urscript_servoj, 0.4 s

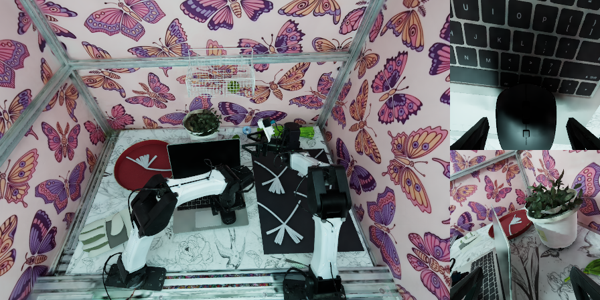R joints 9 127 88 22 -68 3, 508 -63 177, 21 97 -10, 91 -23 -34, 92. L joints -50 121 91 -61 0 -68, 259 3 35, 0 0 -100, 32 -95 0, 83. Camera -102 -29 881, 62 6 -78, 8 -100 -2
servoj([0.1638, 2.2223, 1.5337, 0.3792, -1.1790, 0.0527]) # right
rq_move(0) # right
servoj([-0.8691, 2.1052, 1.5905, -1.0611, -0.0066, -1.1861]) # left
rq_move(25) # left

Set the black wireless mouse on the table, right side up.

servoj([-0.8688, 2.0975, 1.5601, -1.0315, -0.0067, -1.1858]) # left
rq_move(75) # left
